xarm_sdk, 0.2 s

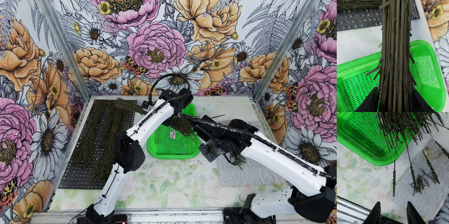R 209 -138 236, 41 -3 -91, 53 -80 27, 37. L 421 53 186, 48 32 -82, 86 -37 36, 47. Camera -134 60 865, 65 -5 -76, -6 -100 2
right.set_servo_cartesian([209.4, -137.9, 236.3, 163.7, -18.5, 38.9])
right.set_gripper_position(336)
left.set_servo_cartesian([421.2, 52.8, 186.3, 156.4, -26.9, 77.9])
left.set_gripper_position(418)

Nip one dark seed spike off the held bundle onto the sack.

right.set_servo_cartesian([218.8, -139.4, 210.1, 164.8, -19.5, 38.7])
right.set_gripper_position(339)
left.set_servo_cartesian([421.2, 52.7, 186.4, 156.4, -26.8, 77.9])
left.set_gripper_position(27)
